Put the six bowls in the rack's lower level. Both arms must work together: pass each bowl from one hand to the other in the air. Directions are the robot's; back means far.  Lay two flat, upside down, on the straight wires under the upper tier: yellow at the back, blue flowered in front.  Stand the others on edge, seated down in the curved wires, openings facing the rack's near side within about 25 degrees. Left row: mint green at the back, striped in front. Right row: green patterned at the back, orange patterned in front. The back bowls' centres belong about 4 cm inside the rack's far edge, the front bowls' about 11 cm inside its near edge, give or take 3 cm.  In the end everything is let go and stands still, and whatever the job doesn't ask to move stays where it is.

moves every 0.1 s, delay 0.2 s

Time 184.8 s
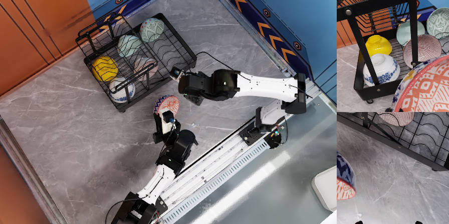C574 R514789361466586537553485583040 L483804341451523584587520545005

R505505482495499496500 L505474504512501491496
R506506486496499495500 L504478504510501493496
R506506488497498495500 L504483505509501494496
R506506489498498494500 L503487504507501495496
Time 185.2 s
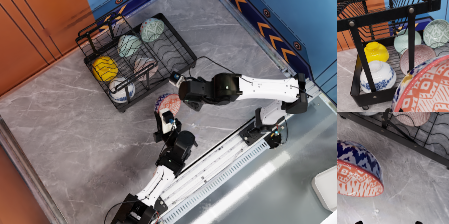C574 R512787355462587532553491585040 L484800342453519586588514545005

R506506489498498494500 L503491503504501497496
R505506489498497494500 L502495502
R506506490498497494500 L502498502
R507506493499498494500 L501499502
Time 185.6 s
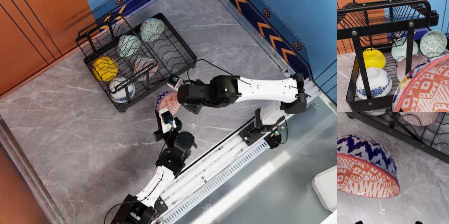C574 R511786352461587530552494585040 L485797342453515587588508546005

R509506495499498494500
R510507497499498494500
R511507498500498494500
R511507498500499494500
